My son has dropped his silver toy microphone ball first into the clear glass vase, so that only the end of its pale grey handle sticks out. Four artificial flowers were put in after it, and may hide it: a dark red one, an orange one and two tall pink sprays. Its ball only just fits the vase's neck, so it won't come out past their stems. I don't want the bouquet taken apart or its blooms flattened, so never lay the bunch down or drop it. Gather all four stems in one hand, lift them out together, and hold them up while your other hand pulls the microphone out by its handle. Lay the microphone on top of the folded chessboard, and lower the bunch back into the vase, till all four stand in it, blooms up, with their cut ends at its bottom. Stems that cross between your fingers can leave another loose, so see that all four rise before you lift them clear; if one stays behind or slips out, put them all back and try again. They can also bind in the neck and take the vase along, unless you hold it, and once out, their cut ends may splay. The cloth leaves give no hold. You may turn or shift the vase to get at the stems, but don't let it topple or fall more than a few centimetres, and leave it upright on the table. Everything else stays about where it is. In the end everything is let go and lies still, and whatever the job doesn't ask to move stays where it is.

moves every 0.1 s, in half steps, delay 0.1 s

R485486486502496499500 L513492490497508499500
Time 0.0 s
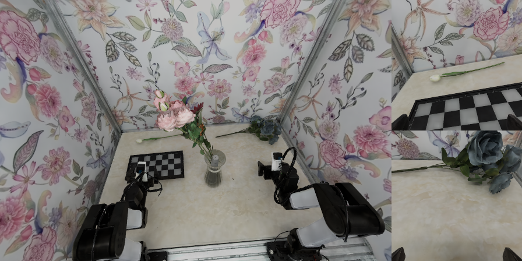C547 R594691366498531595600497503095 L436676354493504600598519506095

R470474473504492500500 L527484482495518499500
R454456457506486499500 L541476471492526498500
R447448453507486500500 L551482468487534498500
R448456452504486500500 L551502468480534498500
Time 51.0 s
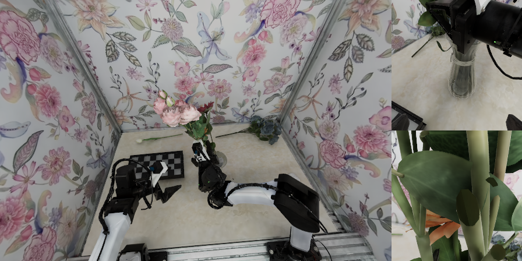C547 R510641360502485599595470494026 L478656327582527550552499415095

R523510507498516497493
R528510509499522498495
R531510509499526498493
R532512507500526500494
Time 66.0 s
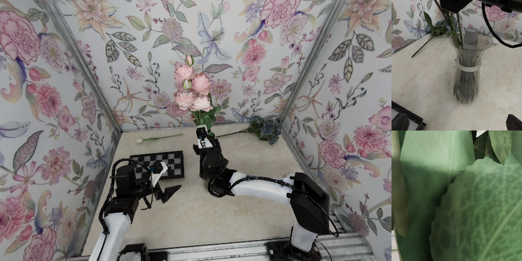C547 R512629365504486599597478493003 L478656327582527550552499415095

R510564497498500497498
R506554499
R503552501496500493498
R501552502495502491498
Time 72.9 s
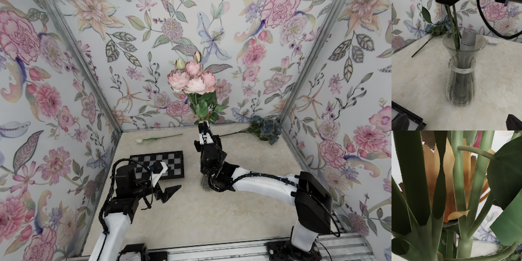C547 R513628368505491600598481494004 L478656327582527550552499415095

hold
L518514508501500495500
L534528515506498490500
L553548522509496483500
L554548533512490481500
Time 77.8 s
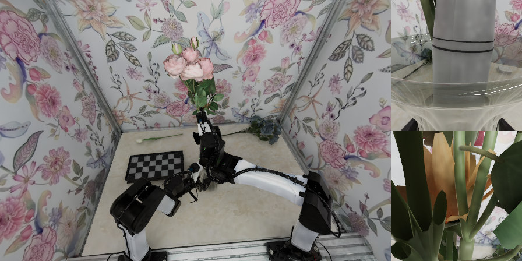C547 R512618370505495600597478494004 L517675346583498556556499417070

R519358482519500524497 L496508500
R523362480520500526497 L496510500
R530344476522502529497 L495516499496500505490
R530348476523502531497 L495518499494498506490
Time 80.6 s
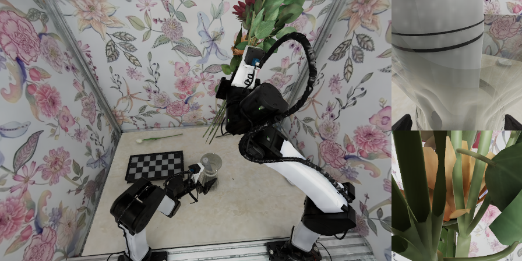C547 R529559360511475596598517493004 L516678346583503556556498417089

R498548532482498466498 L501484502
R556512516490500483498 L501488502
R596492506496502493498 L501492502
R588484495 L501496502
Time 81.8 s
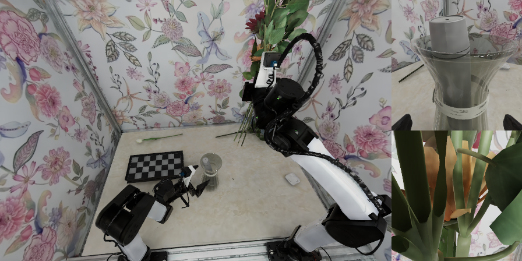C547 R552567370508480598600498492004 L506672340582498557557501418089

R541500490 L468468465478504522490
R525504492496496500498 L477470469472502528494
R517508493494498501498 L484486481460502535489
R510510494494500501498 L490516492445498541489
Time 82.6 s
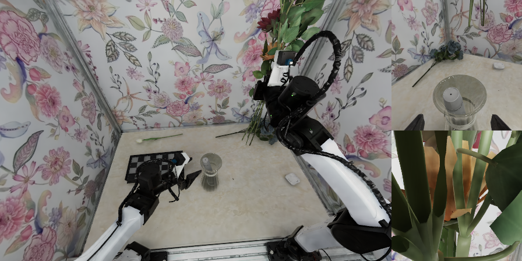C547 R558566371506481598600499494004 L500645335581515557557506418063

R511502491 L488532491465496528500
R511500491 L489528490471496522500
R509498495 L492526491476498519500
R505498497 L496526493479498515500
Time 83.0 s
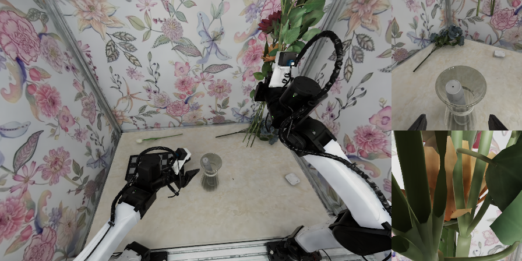C547 R559567370505482598600499494004 L498644334577530556558503419060

L497520495482498513500
L498516497484498512500
L499512498484498512500
L499510498486498511500
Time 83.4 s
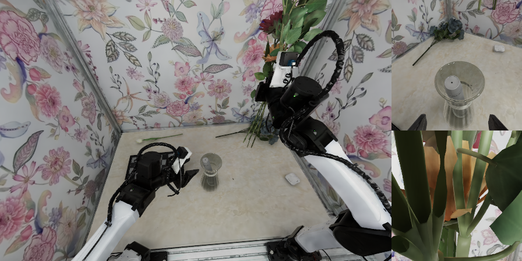C547 R560567369506483598600499493004 L498643333576535555559501419060

L499516498487500510500
L499522498488500507500
L500526500488500507500
L501522502490500506500
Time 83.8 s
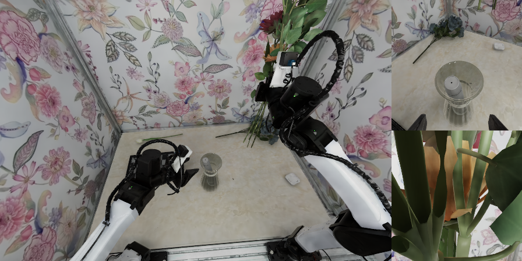C547 R560567369507483598600499493004 L497642333575538555559501419060

L499520503491500505500
L499516503493500504500
L501514502493500504500
L501508502
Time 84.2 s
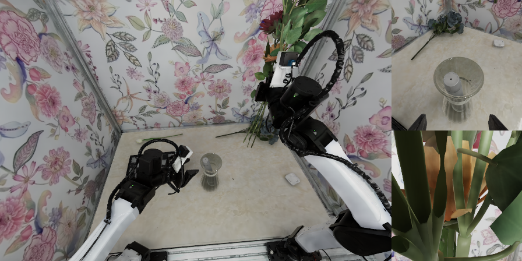C547 R560567369507483598600499493004 L497644333574541553558500419060

hold
hold
hold
hold
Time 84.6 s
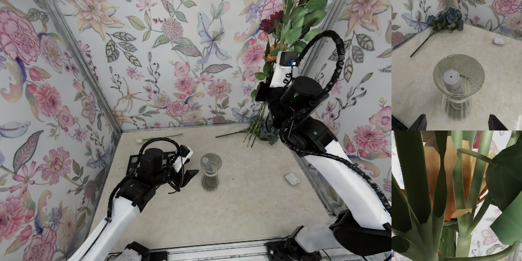C547 R560567369507483598600499493004 L497645333574543553559499419060

hold
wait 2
L513508513505498492491
L523518528509498483491
L540530544511498475490
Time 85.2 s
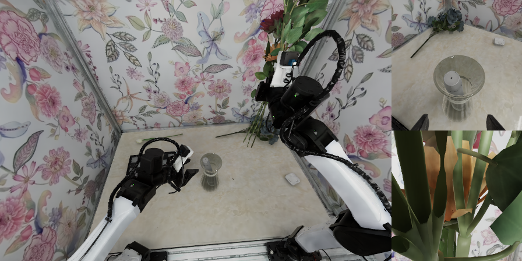C547 R560567369507482598600499493004 L498644334574541553558500419054

L544538551510496473494
L536518541511496475500
L533498536513496478500
L528486532512496481500
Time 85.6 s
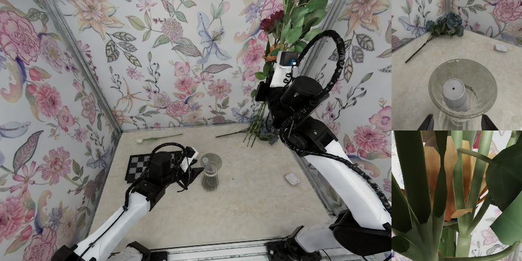C547 R560567369507483598600499493004 L504652340577534554559497419046

L523494523508496486500
L518504519504496491500
L516504516502496492500
L515508514500498493500
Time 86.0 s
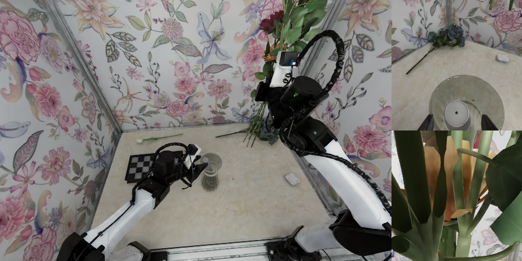C547 R560567370507483598600499493004 L508651343578528556559498419046

L514510512
L509504511
L511502510
L511500510
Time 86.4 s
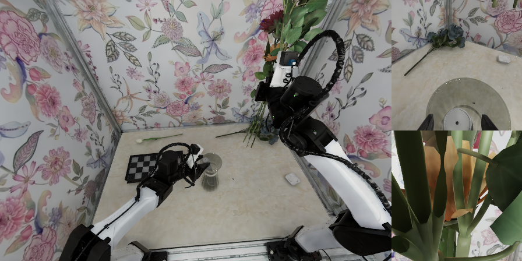C547 R560567370507482598600499493004 L511653345578527556559497419046

L514500512
L511496510
L507492508500498496460
L503494505500498496460
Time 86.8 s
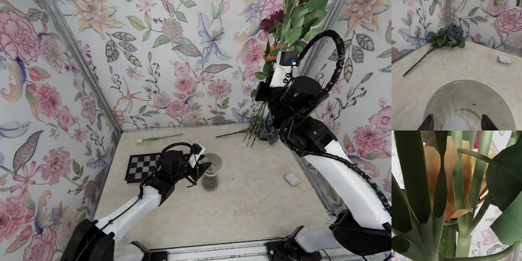C547 R560567370507482598600499493004 L512654346578527556559497419036

L502496503500498496475
L500496504500498496475
L499496503500498496475
L501494502
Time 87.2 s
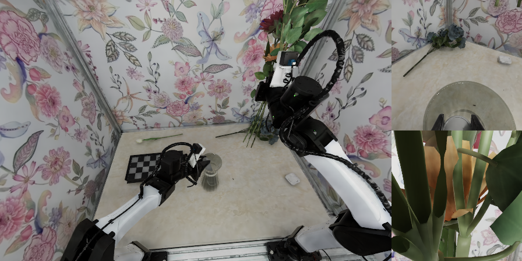C547 R560567370507482598600499493004 L512654346578527556559497419026

L501496502
L501496502
hold
hold
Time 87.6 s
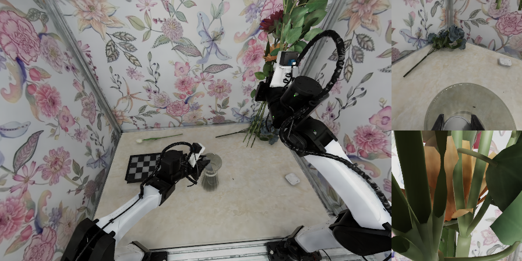C547 R560567370507482598600499493004 L513653347578526557560496420026

hold
hold
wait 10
L509484499497500511490
L519464500495500519490
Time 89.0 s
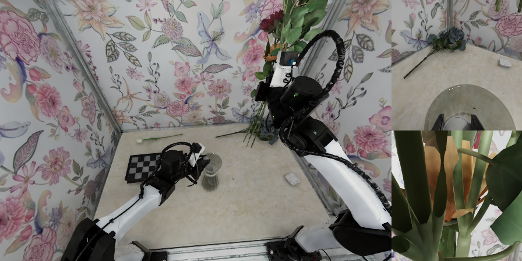C547 R560567370507482598600499493004 L513653347578526557560496420026

L528438504495500524490
L528424509497498527490
L517432506493498527490
L511434503494498525490
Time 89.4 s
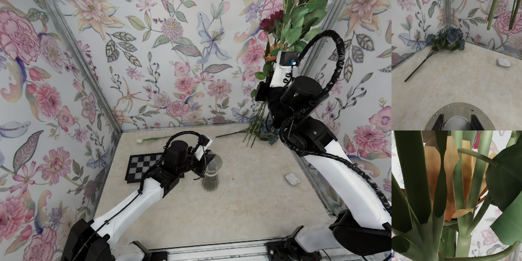C547 R560567370507482598600499493004 L518643347576534556559500419026

L500428500494498517490
L495426499495498512490
L494424497496500509490
L494424497498500508490
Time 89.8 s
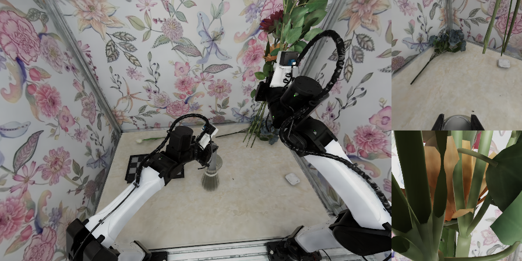C547 R560567370507482598600499493004 L520630348573539556560502420026

L495416496499500505490
L495406496
L494388497
L492378495
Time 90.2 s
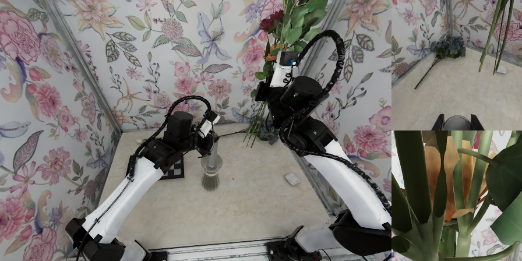C547 R560567370507482598600499493004 L520615349573540556560503420026

L491394493497500506490
L489424490492500510490
L486480488487500513490
L487520489485500514490
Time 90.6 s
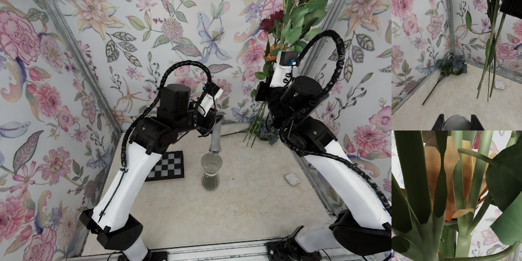C547 R560567370507482598600499493004 L521591350574533558560505420026

L488542488483500515490
L493530492490502511490
L495518499495500508490
L495508499
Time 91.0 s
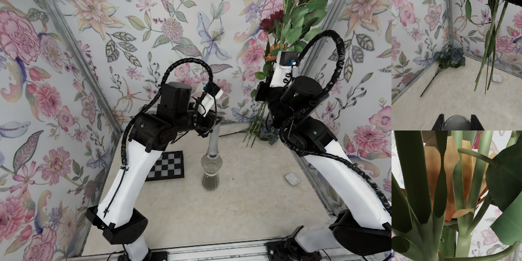C547 R560567370507482598600499493004 L520594348573540556560503420026

L497502499
hold
L498496501
hold
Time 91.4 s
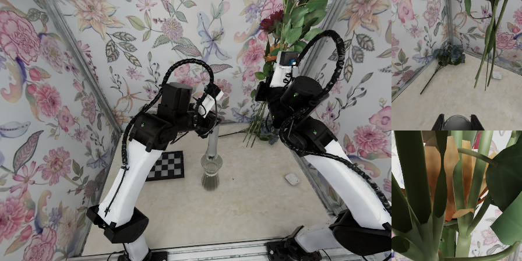C547 R560567370507482598600499493004 L520595348572542555559503419026

hold
hold
L476506507500500500490
L452514517499500503490
L429520521499502505490
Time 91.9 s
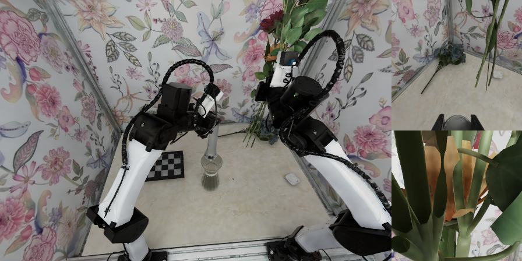C547 R560567370507482598600499493004 L518597349571544555560504420026

L418510518
L420508506502508503490
L450500490503510501490
L454502490504512502490
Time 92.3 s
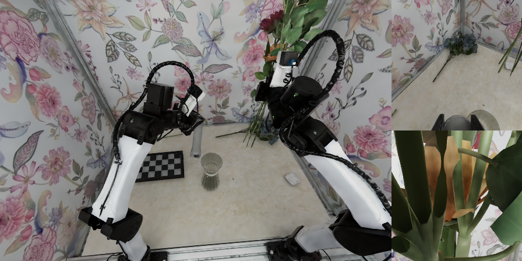C547 R560567370507482598600499493004 L504602357567547557563505422026

L449516495500512504490
L434524502497510506490
L446518499498508504490
L463532501496508509490
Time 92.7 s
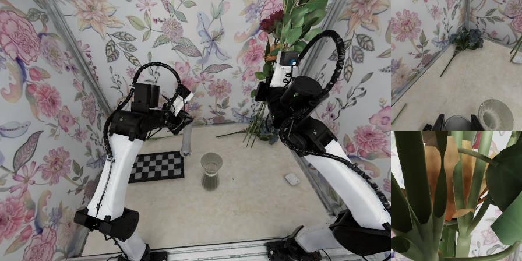C547 R560567370507482598600499493004 L494604360566549557562507422026

L473552509492508514490
L467568519489504520490
L472560519489502516490
L478574525486500520490
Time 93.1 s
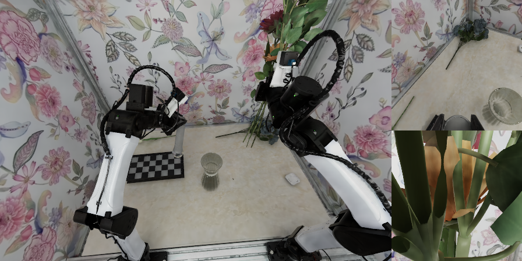C547 R560567370507482598600499493004 L489609362563554556561511421026

L481580527486498524490
L480590533487494529490
L478600538484492532490
L478604538483492533490
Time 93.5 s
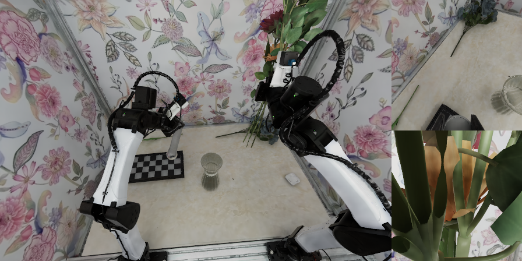C547 R560567370507482598600499493004 L485619367555563554561515422026

L480600537485492534490
L479600531484494535490
L476602526485494537490
L475590521485496534490
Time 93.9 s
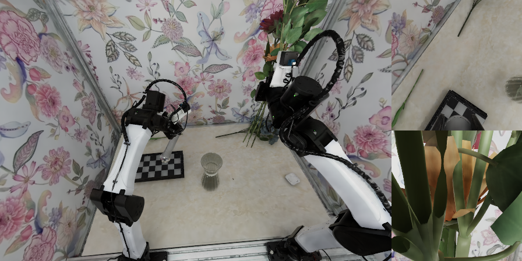C547 R560567370507482598600499493004 L482633373541575552561520423026

L472592516485496537490
L471594515485498541490
L475580505485500534490
L473586505483500538490
